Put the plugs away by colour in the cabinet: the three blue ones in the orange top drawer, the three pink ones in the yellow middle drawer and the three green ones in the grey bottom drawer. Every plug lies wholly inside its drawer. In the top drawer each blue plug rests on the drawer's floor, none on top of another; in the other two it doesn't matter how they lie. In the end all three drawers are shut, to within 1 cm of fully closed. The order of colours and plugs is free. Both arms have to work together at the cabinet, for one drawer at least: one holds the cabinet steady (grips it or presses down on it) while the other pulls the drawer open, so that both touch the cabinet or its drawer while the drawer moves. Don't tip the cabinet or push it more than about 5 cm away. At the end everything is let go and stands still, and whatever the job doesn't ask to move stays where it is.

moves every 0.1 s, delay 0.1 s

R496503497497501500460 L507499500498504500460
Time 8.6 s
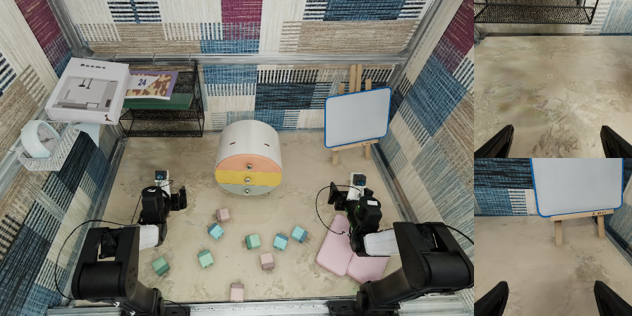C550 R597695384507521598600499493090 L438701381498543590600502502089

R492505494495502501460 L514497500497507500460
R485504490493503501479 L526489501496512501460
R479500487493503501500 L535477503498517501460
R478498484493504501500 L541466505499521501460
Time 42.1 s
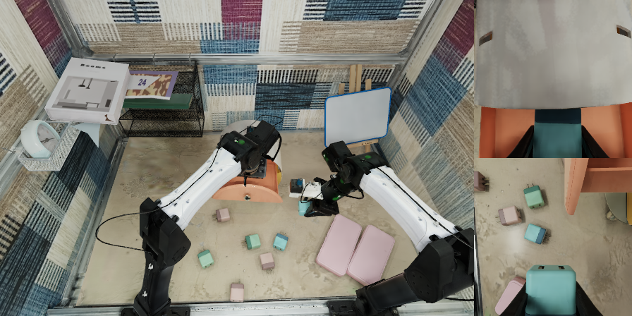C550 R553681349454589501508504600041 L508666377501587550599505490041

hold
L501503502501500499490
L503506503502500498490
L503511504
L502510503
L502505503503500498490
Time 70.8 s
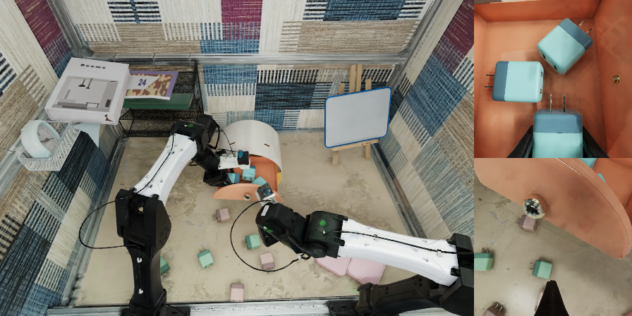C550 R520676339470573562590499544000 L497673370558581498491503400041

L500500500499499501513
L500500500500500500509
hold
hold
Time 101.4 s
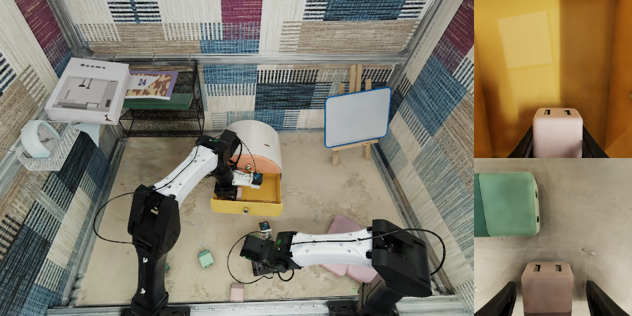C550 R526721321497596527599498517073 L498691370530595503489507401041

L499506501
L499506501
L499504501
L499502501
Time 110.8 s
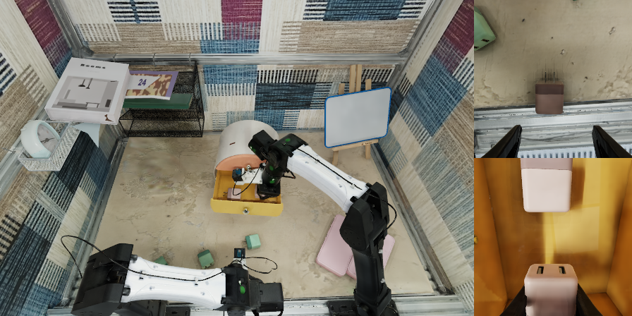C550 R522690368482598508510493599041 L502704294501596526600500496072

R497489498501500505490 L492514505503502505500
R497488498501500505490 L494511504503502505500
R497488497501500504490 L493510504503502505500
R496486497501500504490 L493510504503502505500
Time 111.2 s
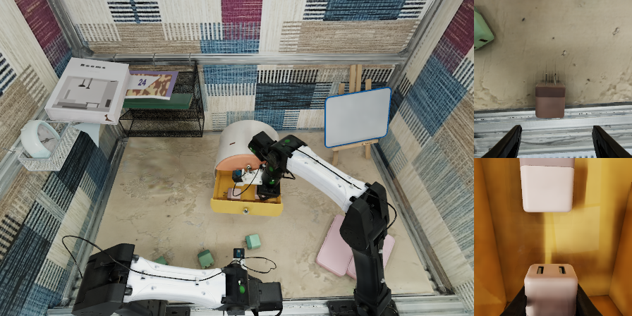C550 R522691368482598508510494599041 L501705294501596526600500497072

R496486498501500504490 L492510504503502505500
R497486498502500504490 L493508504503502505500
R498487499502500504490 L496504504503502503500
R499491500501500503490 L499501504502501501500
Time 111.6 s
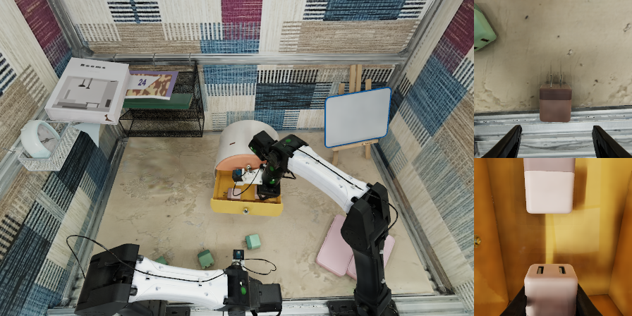C550 R521689368480598509510493599041 L500708295498596527600503496072

R499497501 L499500503
R499503501
R499504501
R499503501
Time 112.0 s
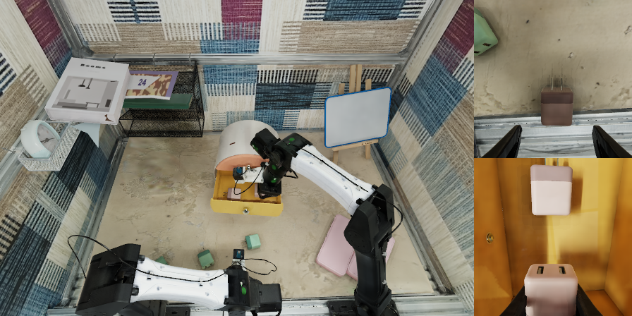C550 R521686367478597509510493599041 L500708295497596528600504495072

R499503501
R499503501
R499503501
R499503501
R500503501
R500504501
R500504501
R500503501
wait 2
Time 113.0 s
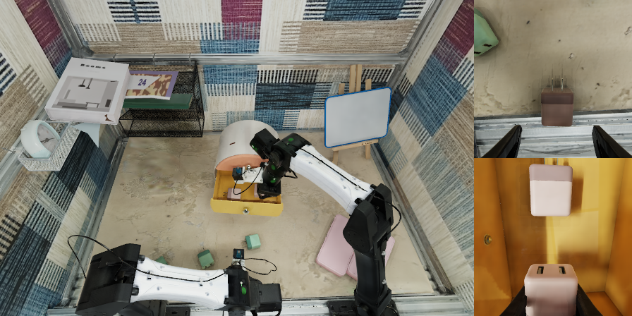C550 R521687368478597509510493599041 L500708295497596529600504495072

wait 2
R499504502 L503506500500500499500
R497507505501500501490 L506512501500499497500
R497512506 L506518501
R497515505 L505519502
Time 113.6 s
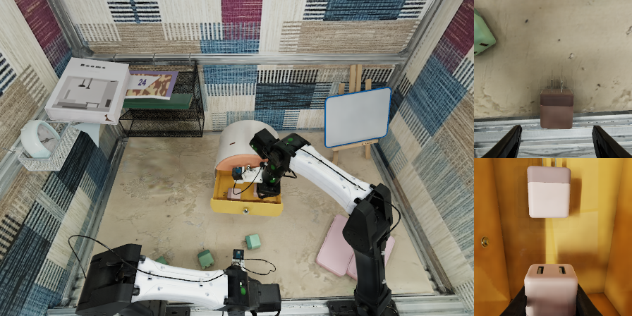C550 R520687369477597510510492599041 L500710296498596529600503495072

R499518502 L505519502
R500517500 L505514502
R500515499 L504512501500501501500
R500514499 L502511501
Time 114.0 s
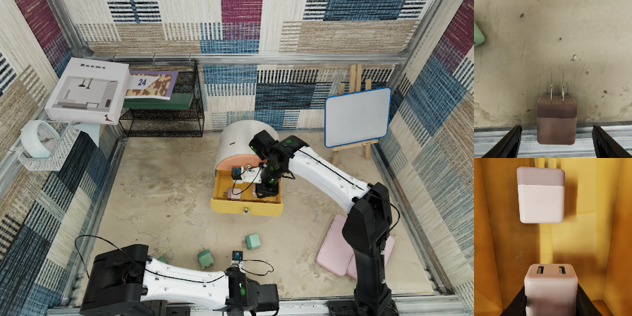C550 R519690370476597511510491599041 L500714296499596529600502496072

R501514498498500498490 L500512501
R502515497498500498490 L498512502500500502500
R502515496498500498490 L498512502500500503500
R502513496498499498490 L499510502
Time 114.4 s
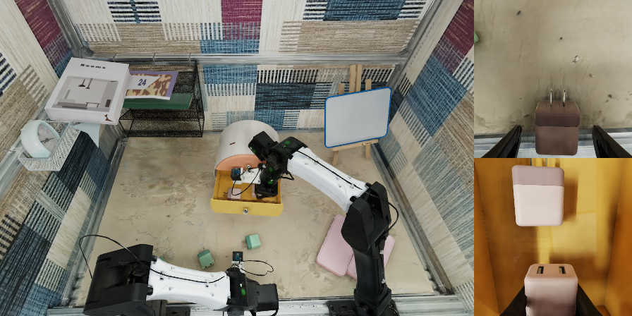C550 R519692370477597511510491599041 L500717297498596529600503497072

R502510497 L500507501
R502508497 L500505500
R502508497 L500504500
R502508497 L500504500
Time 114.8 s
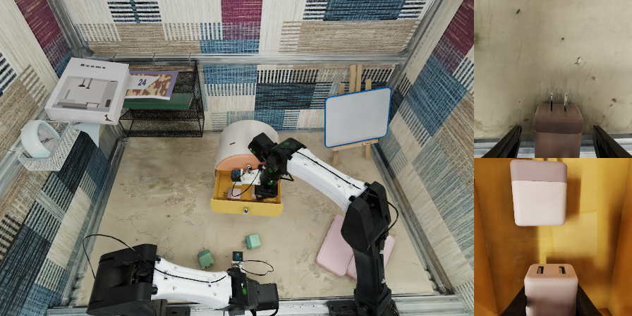C550 R519693370477597510510492599041 L500718297498596529600503497072

R502508497 L499504500
R502507497 L500503500
R501505498
R501503499
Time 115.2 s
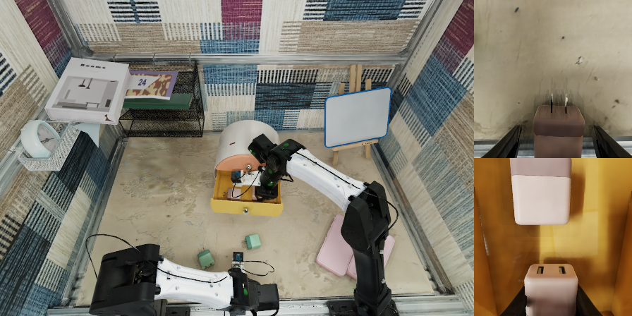C550 R519694370478597509510493599041 L499719297496596529600505496072

hold
hold
hold
hold
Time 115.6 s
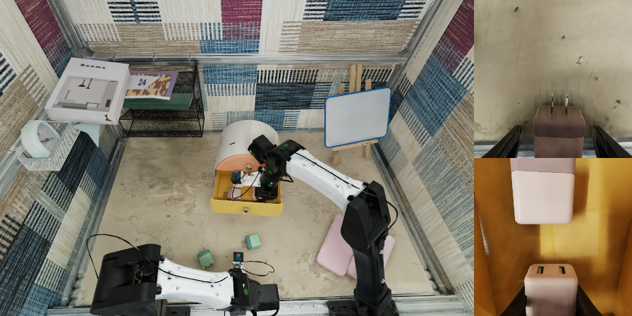C550 R520695369478597509510493599041 L499719297496596529600505496072

hold
R500499500500501500514 L501499500500500499460
R500499500500501500514 L501499500500500499460
R500499500500501500511 L501499500500500499477
L500499500500500500491
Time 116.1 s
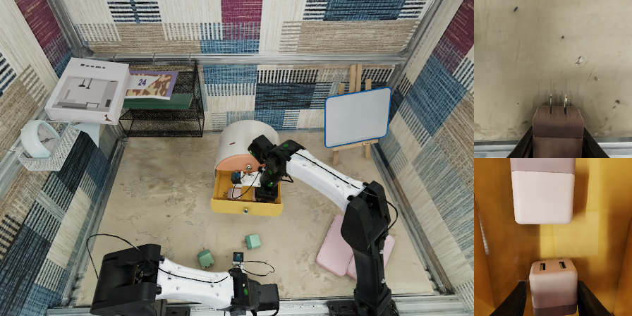C550 R519695369478597509510493599053 L499719297497596529600505496041

L500499500500500500491
L500499500500500500491
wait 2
R503492498
R505485495499500499500
R507475493 L498492499
R508465492 L497485499500501501490
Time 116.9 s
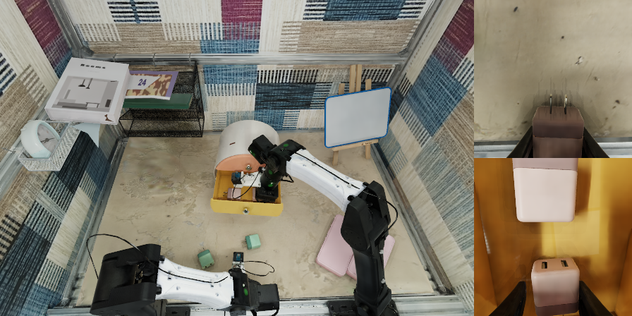C550 R520694369479597508510494599053 L499719297497596529600505496041

R510460492500500499500 L497472499499503502490
R512458490 L498461499499505502490
R512462491499501499500 L494454501498509504490
R513468492500502499500 L488453502497512506490
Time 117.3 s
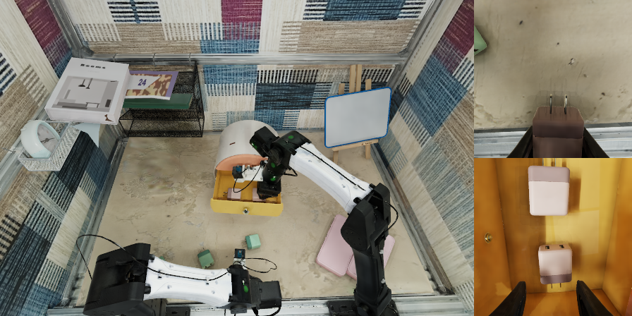C550 R521684368478597509510493599053 L500711298498596529600504493041

R512475493 L483458502496513509490
R517469496502507498500 L480451505495517509490
R522458500505511499500 L480442508494521509490
R529445501509516501460 L482437513494524506490
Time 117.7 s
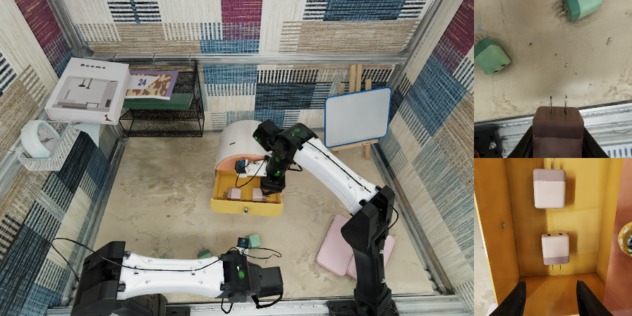C550 R523677367479597510513493599053 L499696301497596528598508481041

R535436499512519503460 L484438516494526505490
R538432493513520505465 L487451519494527506490
R538432489514520508485 L491461521493527507490
R534444488513517508500 L497470524494527505490
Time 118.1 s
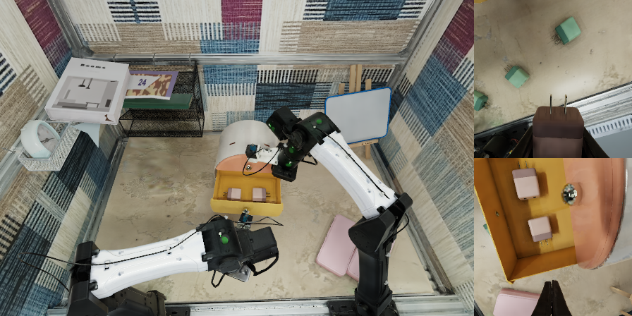C550 R531662369479595523529484594002 L497676309502597526592508463041

R529458489511515508500 L501476526494526504490
R519476493507511505500 L502485516495521503490
R516482494507511507500 L505486518496521501490
R515481494510512509500 L507487522496522500490
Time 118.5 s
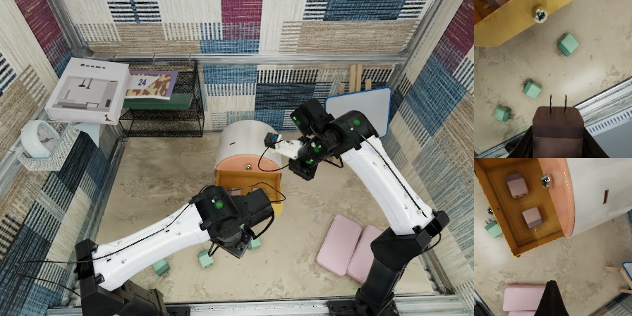C550 R539650365477591534543479588000 L496668319503597522584510446041

R514482494510510508500 L508489520497518499490
R510475492514511512500 L509490525497519497490
R505476492516512514500 L511491527497522497490
R503483494513510512500 L511492523498518496490
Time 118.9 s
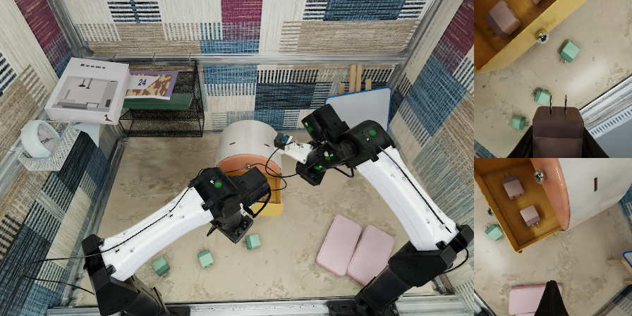C550 R544648361475588540553477582000 L496664328505598520574510433041

R499484494514511513500 L511493528499520496490
R495485495515512515500 L510495529499523496490
R495489496513510513500 L511495525499519495490
R495489495514511515500 L508497528499521496490
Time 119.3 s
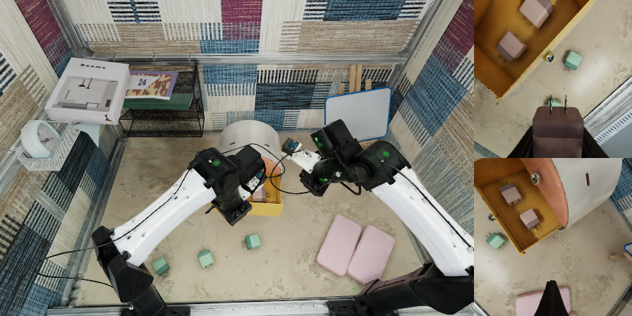C550 R545649356471582550563477574000 L497662341509598519561509422041

R493490496516513517500 L508498528499524495490
R491498492517514518500 L506498533500528495490
R490499492518515520500 L502500535500529495490
R486501497519516522500 L501503530500532495490
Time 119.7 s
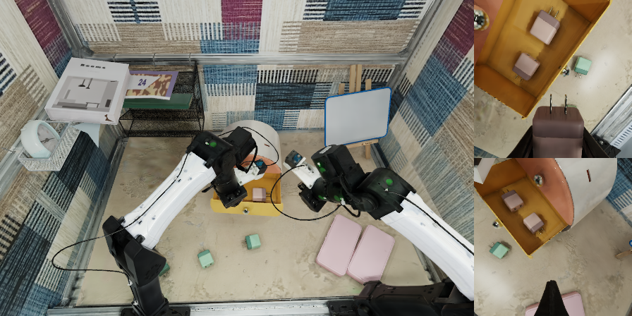C550 R543654351468575558570477567000 L496662350513598517547509412041

R482504501519517524500 L502503527501533494490
R477506505518516524500 L504508523500533494490
R474507507517515524500 L507510522500532493490
R479496510515513521500 L510509514499526493490
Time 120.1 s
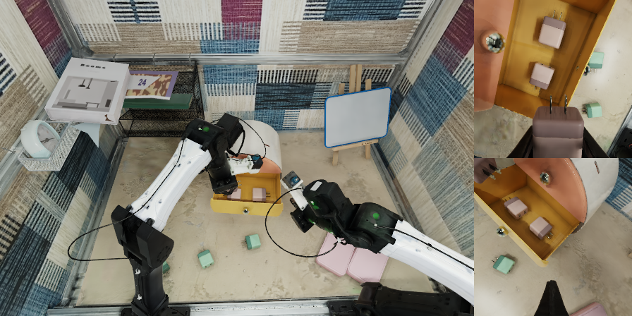C550 R538665347466564569579480558000 L493664360518598513522509403041

R480495508513511520500 L513512514499522492490
R478498507511510519500 L516515515499519491490
R477507503509508517500 L517516518500517490490
R478515499507507515500 L517521519499512491490
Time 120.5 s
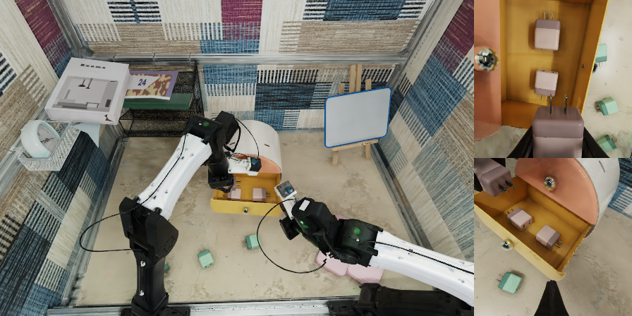C550 R532671346464555575585485551000 L493669365522597507503507400041

R479517497507507515500 L516524517499509491490
R481512497507507515500 L516524513498506492490
R484510496506506514500 L515525508498505493490
R488505497505506513500 L514523505498503493490
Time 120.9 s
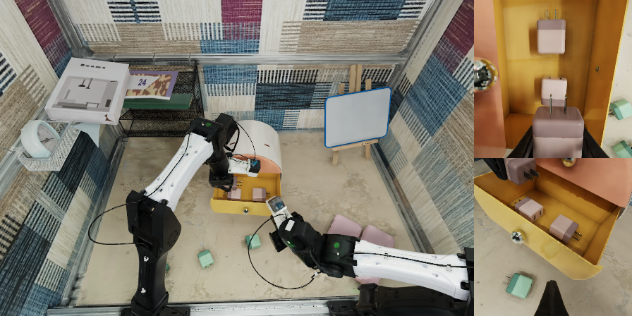C550 R526683343463552577586489549000 L494675369524597505495506400041

R490502497504505513500 L514520503498502494490
R492501498504505511500 L513515503499502494490
R494497500504504509500 L513509504500501493490
R496497500503504508500 L512511501499501494490
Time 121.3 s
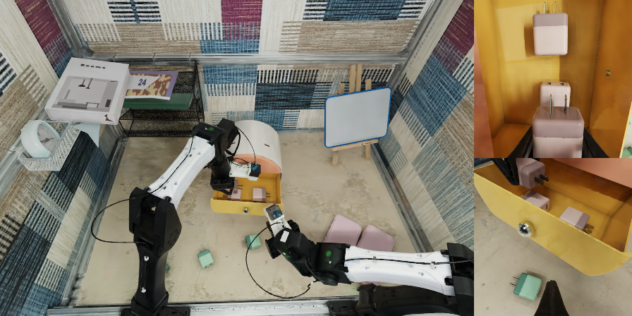C550 R524689341461550578588494547000 L495681370524597503494505400041

R497496500503504508500 L512510500499501494490
R497497499503503507500 L511510499498501494490
R498499499503503506500 L511508499499501494490
R498499499503503505500 L512508498499501494490
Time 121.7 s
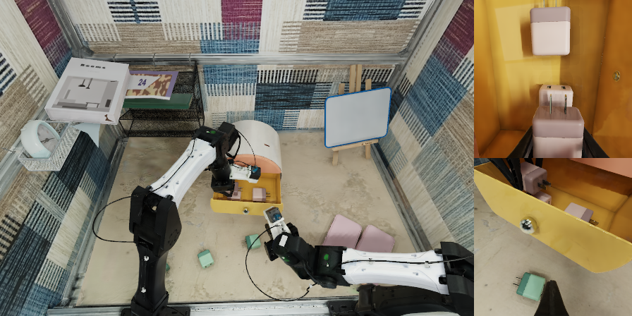C550 R523690340461549578588496547000 L495685370524597503494504400041

R498499499503503505500 L511508497498501494490
R498497500503503505500 L511505498499501494490
R499494501503503505500 L512501498499501494490
R499492502503503505500 L512500498499501494490
